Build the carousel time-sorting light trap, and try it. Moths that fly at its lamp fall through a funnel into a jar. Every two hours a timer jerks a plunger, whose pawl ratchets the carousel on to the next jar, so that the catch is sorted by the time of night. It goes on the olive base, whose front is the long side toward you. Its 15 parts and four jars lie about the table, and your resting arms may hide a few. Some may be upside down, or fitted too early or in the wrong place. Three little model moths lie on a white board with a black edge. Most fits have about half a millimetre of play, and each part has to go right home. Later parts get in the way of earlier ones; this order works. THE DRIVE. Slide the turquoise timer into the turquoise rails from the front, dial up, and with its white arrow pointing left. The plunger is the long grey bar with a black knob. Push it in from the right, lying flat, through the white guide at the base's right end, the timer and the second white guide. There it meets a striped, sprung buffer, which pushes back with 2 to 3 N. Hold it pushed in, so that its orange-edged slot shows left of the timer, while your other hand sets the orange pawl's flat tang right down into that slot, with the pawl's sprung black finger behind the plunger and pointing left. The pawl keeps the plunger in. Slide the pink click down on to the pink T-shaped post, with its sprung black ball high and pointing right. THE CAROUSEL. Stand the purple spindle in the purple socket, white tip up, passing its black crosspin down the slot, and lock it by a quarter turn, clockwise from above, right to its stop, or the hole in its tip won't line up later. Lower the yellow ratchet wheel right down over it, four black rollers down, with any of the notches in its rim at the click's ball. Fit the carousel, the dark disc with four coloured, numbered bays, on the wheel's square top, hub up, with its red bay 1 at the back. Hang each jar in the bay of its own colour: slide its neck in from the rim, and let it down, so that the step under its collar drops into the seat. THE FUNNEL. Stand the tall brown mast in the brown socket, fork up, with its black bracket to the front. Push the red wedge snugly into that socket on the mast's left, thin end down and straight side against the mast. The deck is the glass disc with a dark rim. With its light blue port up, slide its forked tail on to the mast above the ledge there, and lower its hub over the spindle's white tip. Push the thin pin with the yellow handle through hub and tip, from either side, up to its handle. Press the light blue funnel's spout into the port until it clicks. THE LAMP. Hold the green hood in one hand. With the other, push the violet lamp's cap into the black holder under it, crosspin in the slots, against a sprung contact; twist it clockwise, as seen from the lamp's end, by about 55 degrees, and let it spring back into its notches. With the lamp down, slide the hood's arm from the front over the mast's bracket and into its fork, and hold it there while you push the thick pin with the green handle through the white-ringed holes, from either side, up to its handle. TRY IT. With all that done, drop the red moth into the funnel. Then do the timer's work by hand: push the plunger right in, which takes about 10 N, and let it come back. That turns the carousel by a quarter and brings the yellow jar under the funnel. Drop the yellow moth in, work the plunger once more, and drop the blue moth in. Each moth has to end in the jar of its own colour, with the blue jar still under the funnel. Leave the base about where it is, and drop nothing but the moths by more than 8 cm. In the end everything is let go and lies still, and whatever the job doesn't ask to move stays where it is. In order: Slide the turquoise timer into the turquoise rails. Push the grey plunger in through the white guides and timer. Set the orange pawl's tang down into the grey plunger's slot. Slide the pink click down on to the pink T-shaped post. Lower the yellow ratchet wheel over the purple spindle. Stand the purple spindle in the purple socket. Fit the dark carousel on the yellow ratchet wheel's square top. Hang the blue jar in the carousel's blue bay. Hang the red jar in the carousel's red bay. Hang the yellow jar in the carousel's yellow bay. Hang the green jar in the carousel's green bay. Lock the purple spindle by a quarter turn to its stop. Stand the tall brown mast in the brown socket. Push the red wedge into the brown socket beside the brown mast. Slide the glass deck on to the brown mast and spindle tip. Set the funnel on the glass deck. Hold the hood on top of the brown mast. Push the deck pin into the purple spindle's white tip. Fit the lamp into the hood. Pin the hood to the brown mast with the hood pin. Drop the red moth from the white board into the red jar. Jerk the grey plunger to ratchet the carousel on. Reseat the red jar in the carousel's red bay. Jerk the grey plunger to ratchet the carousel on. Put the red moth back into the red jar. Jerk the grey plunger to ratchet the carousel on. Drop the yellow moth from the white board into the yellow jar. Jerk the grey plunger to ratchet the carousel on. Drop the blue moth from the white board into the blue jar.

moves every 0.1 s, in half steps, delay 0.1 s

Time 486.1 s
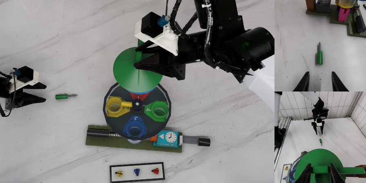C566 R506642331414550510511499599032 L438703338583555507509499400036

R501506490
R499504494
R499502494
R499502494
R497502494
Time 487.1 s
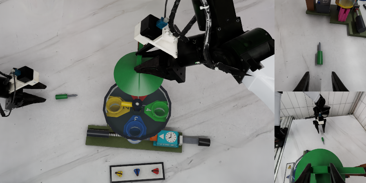C566 R506643330414551508510501599032 L438703338583556507509499400036

hold
L519514503
L535524505500498500500
L539528503
L538526501
L529520506
L525516507500494498500
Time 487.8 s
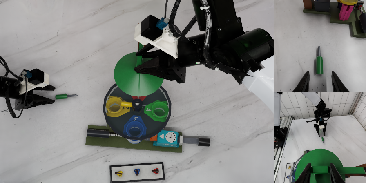C566 R506643330414551508510501599032 L444708339582557506508500400036

L518512501500494498500
L518508501
L518506499
L518506501
L520506499
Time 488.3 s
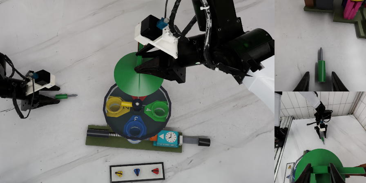C566 R506643330414551508510501599032 L447711340582557508509501400036

L520506499
L518504497
L512502496
L508500497
L505500495
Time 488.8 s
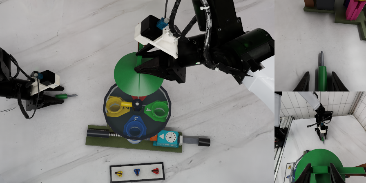C566 R506643330414551508510501599032 L449712340582556509510501400036

L505500493
L505500491
L503500494
L501500496
hold
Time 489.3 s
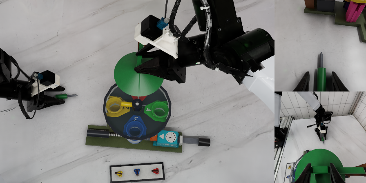C566 R506643330414551508510501599032 L450712340583555509511499401036

hold
L498500498501502504464
L498500498501502504464
L498500498500500502485
L498500498500500502488
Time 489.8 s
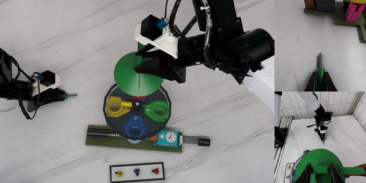C566 R506642330414551509510501599032 L450712340583555509511500401013

L498500498500500502488
L498500500500500502488
hold
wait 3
L500462500
L500424500502500500490
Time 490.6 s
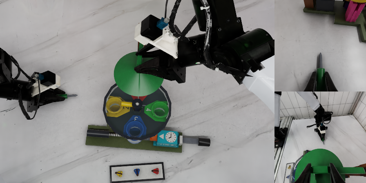C566 R506642330414551509510501599032 L450712339582556509510500401013

L515394508516502500490
L533376518530504496490
L548384524540506494490
L556396524543506492490
L558408528547506489490
